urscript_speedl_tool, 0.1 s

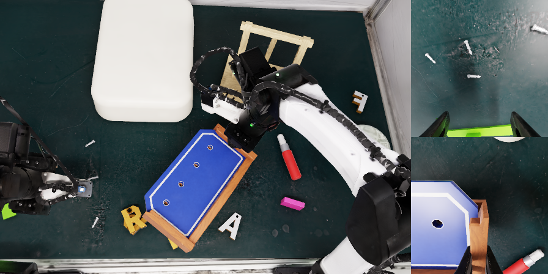R 115 740 301, -23 97 -3, 57 16 81, 15. L -277 775 207, 8 96 26, -9 27 -96, 71. Camera 860, 6 92 38, 100 -7 0

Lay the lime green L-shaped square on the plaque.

speedl(in_tool([-0.026, -0.008, 0.013, -0.14, -0.08, 0.45]), a=5) # right
rq_move(255) # right
speedl(in_tool([-0.141, -0.014, 0.029, -0.20, -0.29, -0.36]), a=5) # left
rq_move(58) # left
